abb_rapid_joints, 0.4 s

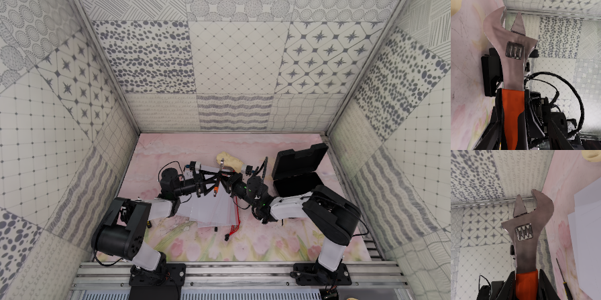R joints 49 105 45 55 0 93, 333 73 171, 66 74 -10, -11 -3 -99, 23. L joints -12 89 28 55 60 -88, 306 93 184, 31 -95 -4, 8 -1 100, 49. Camera -117 60 881, 64 -1 -77, 0 -100 0
T_ROB_R: MoveAbsJ [49.1,104.9,45.3,54.7,0.3,92.7], vmax, fine, tool0;
T_ROB_R: g_MoveTo 23.5;
T_ROB_L: MoveAbsJ [-12.2,89.1,28.0,54.7,59.5,-87.7], vmax, fine, tool0;
T_ROB_L: g_MoveTo 49.4;

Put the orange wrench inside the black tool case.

T_ROB_R: MoveAbsJ [47.5,92.1,33.9,50.5,1.0,92.4], vmax, fine, tool0;
T_ROB_R: g_MoveTo 0.0;
T_ROB_L: MoveAbsJ [-3.2,78.2,27.4,29.1,65.0,-73.4], vmax, fine, tool0;
T_ROB_L: g_MoveTo 50.4;
